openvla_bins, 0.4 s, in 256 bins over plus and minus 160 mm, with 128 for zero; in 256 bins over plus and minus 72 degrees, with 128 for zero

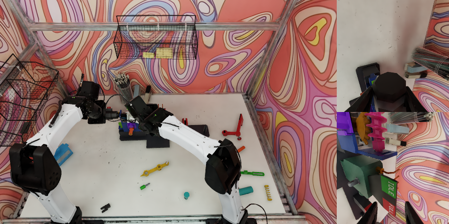R -75 1 845, -1 -22 97, -3 -97 -22, 39. L -311 14 906, -1 17 99, -4 -99 17, 45. Camera 880, 0 -64 -77

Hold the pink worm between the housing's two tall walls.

128 128 128 128 128 128 105 128 128 129 128 128 128 85
